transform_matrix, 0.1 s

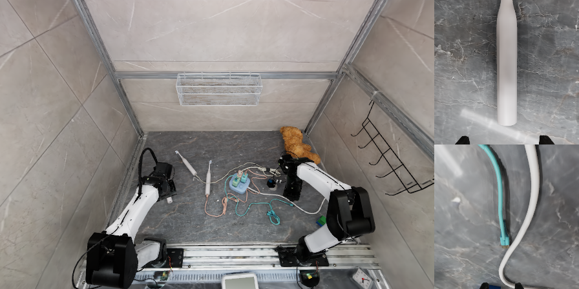R 234 -304 74, -12 -23 -97, 88 -47 0, 18. L 252 304 98, 32 14 -94, 39 -92 0, 50. Camera -121 67 886, 65 -1 -76, -1 -100 1
right matrix: 0.451 0.884 -0.121 0.234 0.854 -0.467 -0.231 -0.304 -0.261 0.001 -0.965 0.074; gripper: 0.018
left matrix: 0.865 0.389 0.317 0.252 0.364 -0.921 0.137 0.304 0.345 -0.004 -0.939 0.098; gripper: 0.050

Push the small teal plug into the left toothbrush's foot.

right matrix: 0.451 0.884 -0.120 0.234 0.854 -0.467 -0.231 -0.304 -0.260 0.002 -0.966 0.074; gripper: 0.017
left matrix: 0.869 0.386 0.309 0.254 0.362 -0.923 0.134 0.305 0.337 -0.005 -0.942 0.096
